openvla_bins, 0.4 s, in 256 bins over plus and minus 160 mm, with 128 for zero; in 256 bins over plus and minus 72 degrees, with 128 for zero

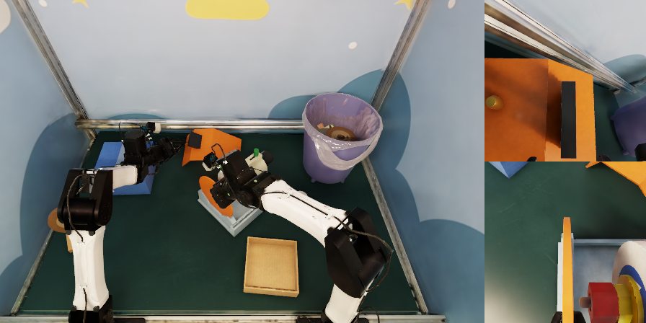R -75 87 861, -49 11 86, 71 -52 47, 5. L -232 -64 1050, 67 -37 65, 56 -33 -76, 38. Camera 882, 2 -64 -76

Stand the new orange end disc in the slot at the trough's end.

127 130 128 127 128 128 92 135 125 134 128 129 129 105
